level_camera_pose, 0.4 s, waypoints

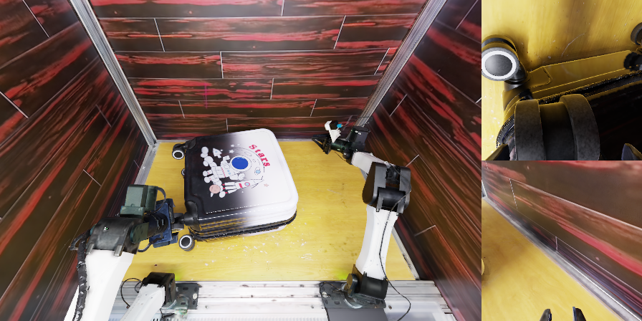R 357 648 663, -74 20 64, 65 1 76, 17. L -222 594 234, 11 88 45, -20 -43 88, 82. Camera 797, -1 78 63, 100 1 0
R589662416426520564565501576017 L444648308511588545480457588082

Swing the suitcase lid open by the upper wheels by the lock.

R587661414422518560561501579015 L444650308510590543484459590083
